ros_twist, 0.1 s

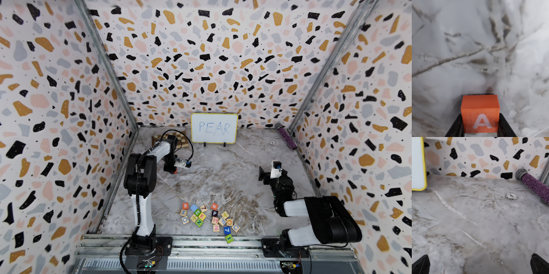R 357 -296 99, 97 -2 -25, 0 -100 8, 94. L 379 253 19, 0 1 -100, -100 0 0, 28. Camera -106 64 883, 66 -1 -75, 1 -100 2

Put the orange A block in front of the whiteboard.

right_twist: {linear: {x: 0.000, y: 0.000, z: 0.000}, angular: {x: 0.00, y: 0.00, z: 0.00}}
right_gripper: {position: 0.094}
left_twist: {linear: {x: 0.005, y: -0.003, z: 0.038}, angular: {x: 0.02, y: -0.03, z: -0.02}}
left_gripper: {position: 0.043}
